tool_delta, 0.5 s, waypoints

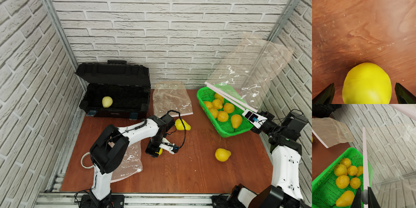R 426 613 447, -38 28 88, 51 -73 45, 10. L 10 849 378, 0 100 1, -38 1 -93, 91. Camera 895, 1 78 63, 100 -1 0

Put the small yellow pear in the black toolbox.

R500500500500500500490 L499504519498500504445
